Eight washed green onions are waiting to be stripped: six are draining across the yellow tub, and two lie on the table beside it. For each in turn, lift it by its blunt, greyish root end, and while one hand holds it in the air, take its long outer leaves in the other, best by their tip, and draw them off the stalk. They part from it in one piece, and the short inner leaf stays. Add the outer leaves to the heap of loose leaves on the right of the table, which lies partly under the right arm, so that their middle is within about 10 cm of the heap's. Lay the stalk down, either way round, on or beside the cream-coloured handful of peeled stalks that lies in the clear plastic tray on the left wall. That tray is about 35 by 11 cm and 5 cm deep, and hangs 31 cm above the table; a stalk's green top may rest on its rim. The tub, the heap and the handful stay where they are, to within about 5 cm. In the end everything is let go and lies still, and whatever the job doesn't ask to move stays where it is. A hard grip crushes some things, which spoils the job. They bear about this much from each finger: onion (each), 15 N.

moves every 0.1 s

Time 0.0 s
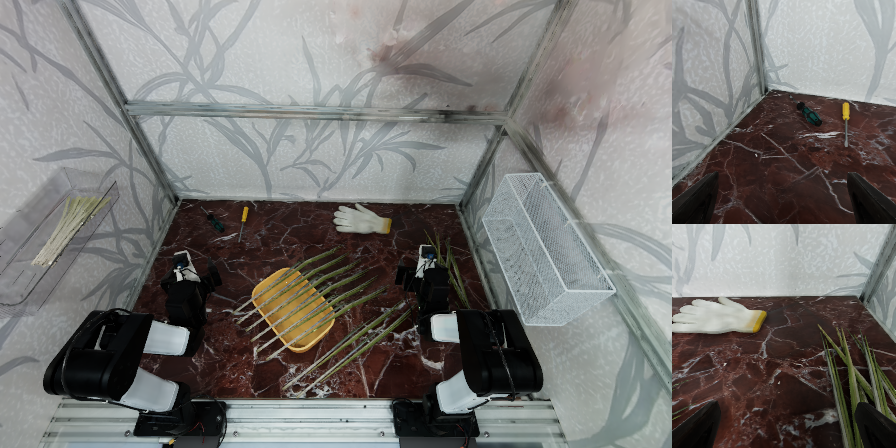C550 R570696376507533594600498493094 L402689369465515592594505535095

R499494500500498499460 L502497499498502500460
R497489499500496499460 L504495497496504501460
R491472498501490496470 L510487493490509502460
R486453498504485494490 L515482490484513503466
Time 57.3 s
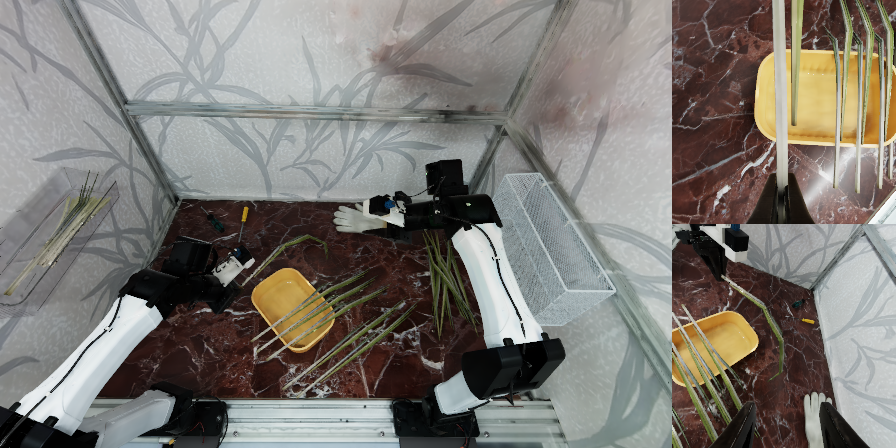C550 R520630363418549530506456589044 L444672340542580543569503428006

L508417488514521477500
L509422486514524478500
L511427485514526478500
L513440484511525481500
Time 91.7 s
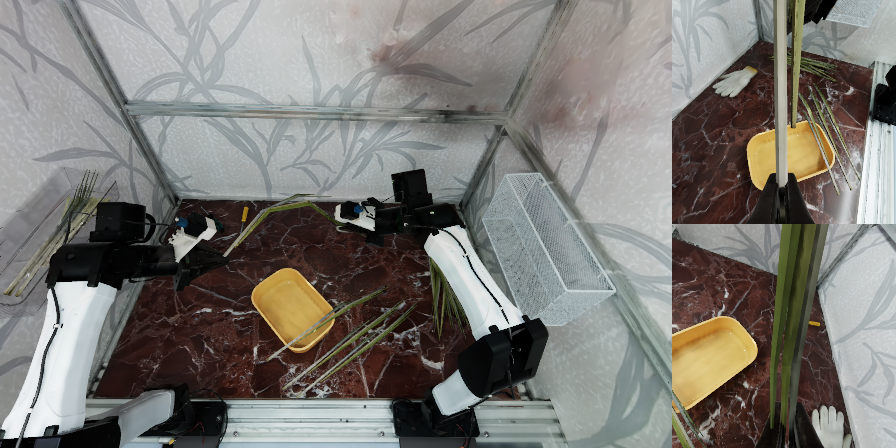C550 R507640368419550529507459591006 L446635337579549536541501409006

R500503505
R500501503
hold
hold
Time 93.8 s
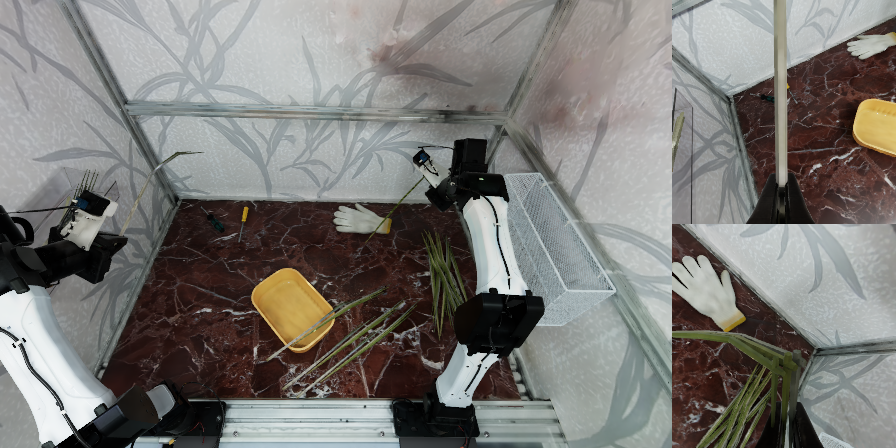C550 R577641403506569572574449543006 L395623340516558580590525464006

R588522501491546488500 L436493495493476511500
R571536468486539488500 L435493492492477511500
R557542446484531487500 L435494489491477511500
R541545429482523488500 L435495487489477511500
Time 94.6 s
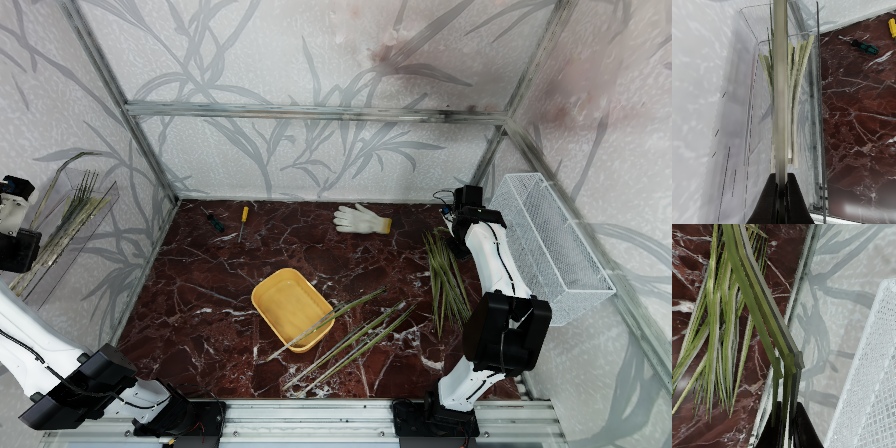C550 R603673371549583528579445526006 L358618335467569564590544500006

R525545443493510490500 L466524478478486505500
R523551450495508491500 L477528479478489502500
R522552457498506492500 L484529480478492501500
R520549468502503493500 L489529482479494500500
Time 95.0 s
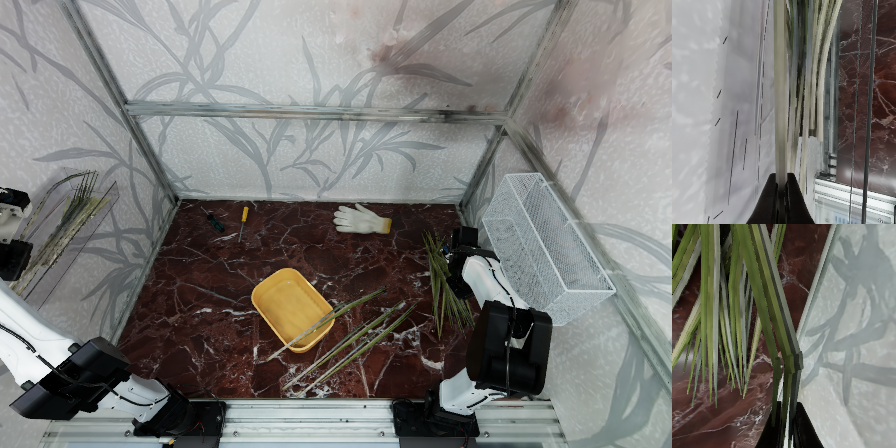C550 R607696351554583513579445527006 L351625329458578546589546502006

R518545477504501493500 L493531484480496499500
R516534487506500494500 L495531487481497498500
R514525495506499494500 L495529489483497497500
R513514500506499494500 L496521492487498498500
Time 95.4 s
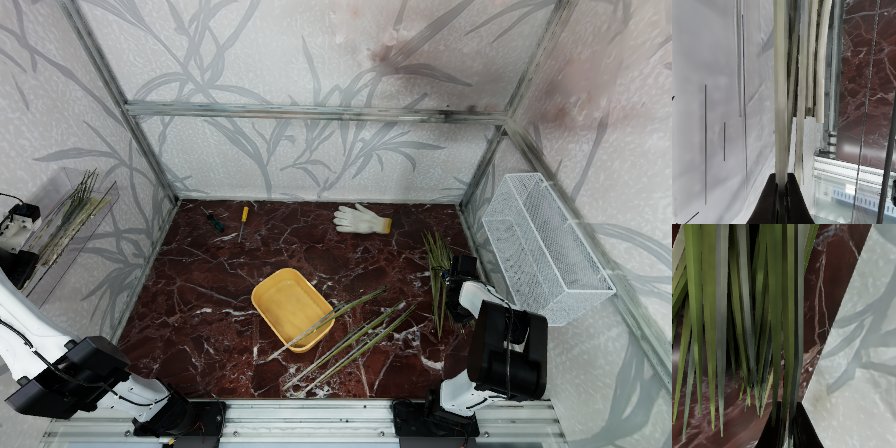C550 R609710343556582513578443525006 L350631325458585532589545498006

R511510501504499495500 L497518494489499498500
R508504501502499496500 L498514497492500499500
R507501500500499497500 L498511499494500499500
R506499499 L498509501495501499500
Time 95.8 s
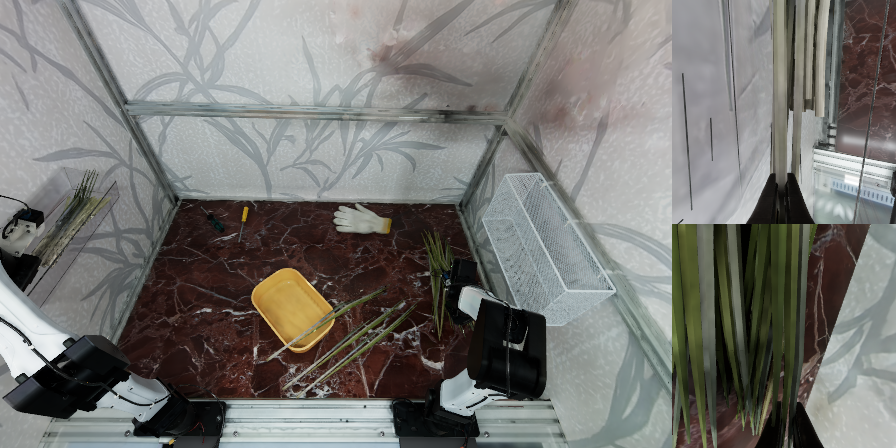C550 R611712345557580517577440524006 L349633324458586527589545497006

R505499497 L499507501496501499500
R504500496 L499507502497501499500
R504500495498500498500 L499507502497501499500
R504500495 L499507502497501498500
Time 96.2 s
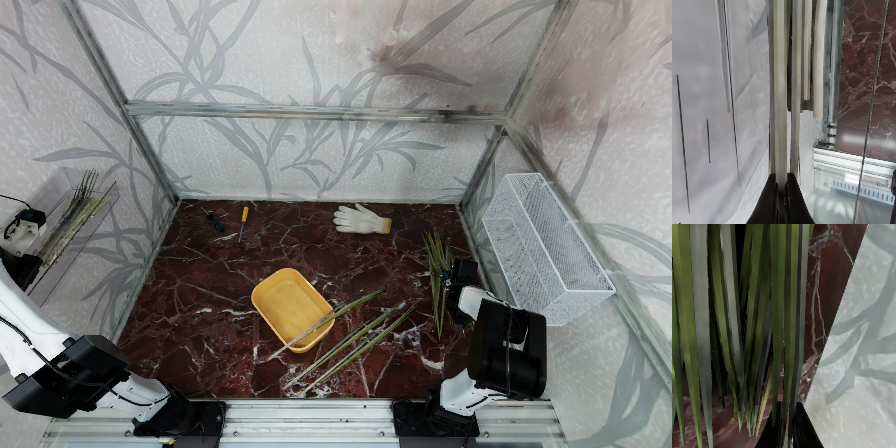C550 R611712344558580517576440524006 L350634324458587527589545496006

R503500496 L498505501
R502500497 L499503500
R501500499
L501498499
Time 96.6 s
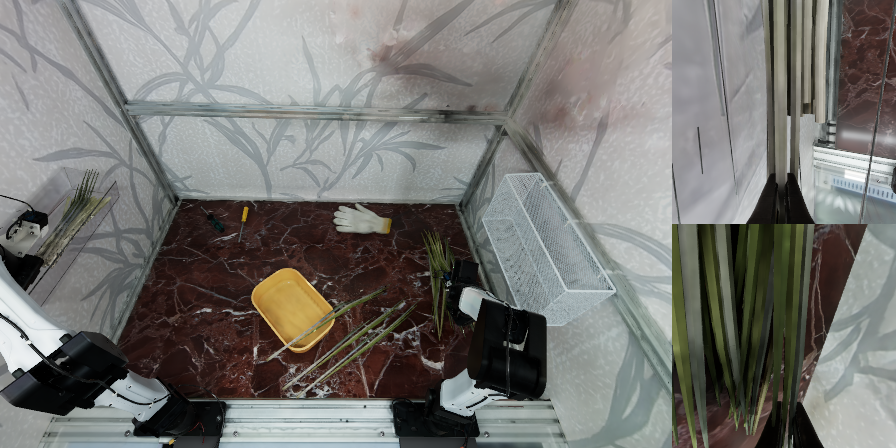C550 R612712344559579516576439525006 L349636324459588525590543494006

L501498499
L501498499
L501498499
L501497499
L501497500
L500497500
hold
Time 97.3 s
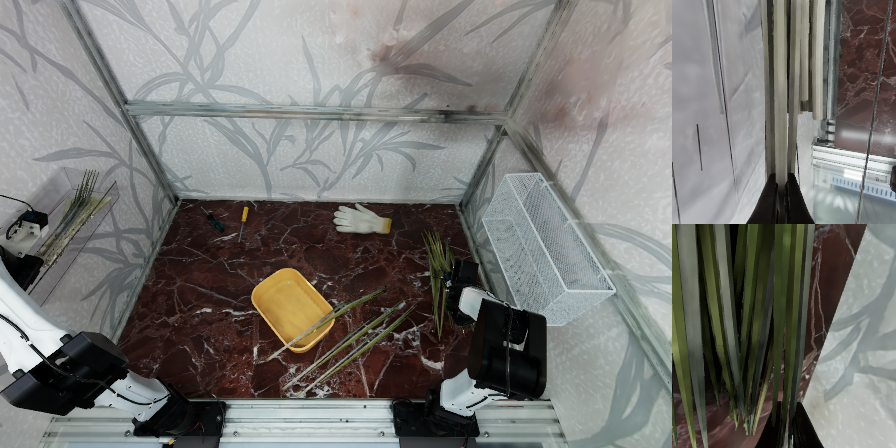C550 R612712344559579516575439525006 L349635324459588524590543494006

hold
hold
hold
R498495500500499501539 L502494501503501502515
R496491501500498502539 L505488502506502503515
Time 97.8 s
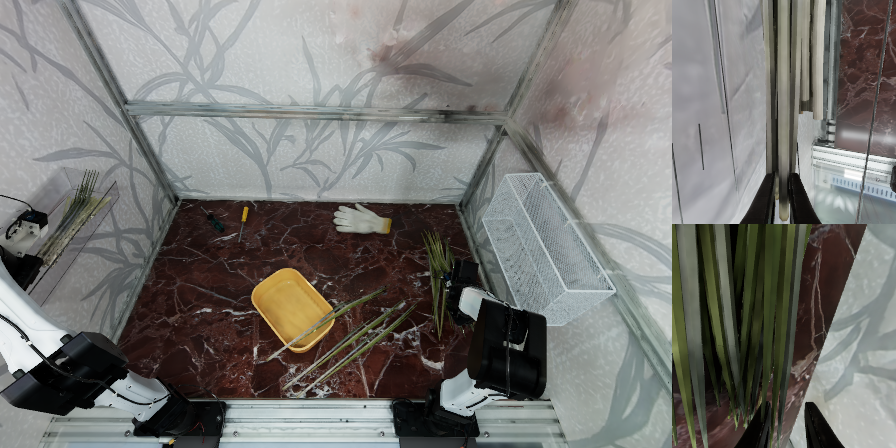C550 R612712343559579516575439525034 L349635324459588525590543494016

R491477502501494504521 L516471504514505506509
R486463504503490506500 L526455506522508509500
R476445510506483509500 L551456509528510504500
R468435513507478512500 L571465512530511498500
